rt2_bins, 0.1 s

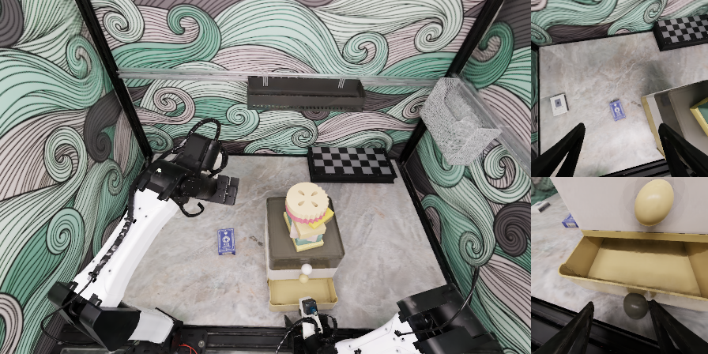R 70 -52 36, 80 27 -53, 28 -96 -7, 70. L 311 181 305, 58 -16 -80, -20 -98 4, 92. Camera -144 60 877, 66 -1 -75, 2 -100 2

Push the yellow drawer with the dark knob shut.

0 137 128 128 130 121 127 61 128 128 128 128 128 128 0
